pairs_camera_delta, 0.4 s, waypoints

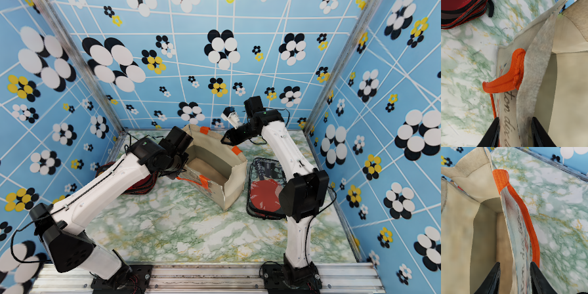R 23 -30 750, -66 26 70, 63 -32 71, 33. L -160 67 686, -1 16 99, 50 -85 15, 33. Camera 798, 0 -64 -77

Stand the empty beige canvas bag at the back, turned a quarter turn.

R: position x=+14 y=-18 z=-14 rotation rx=+0.1 ry=+1.1 rz=+0.7 grip=+13 | L: position x=+4 y=-8 z=-30 rotation rx=-0.2 ry=+2.4 rz=-0.1 grip=+13
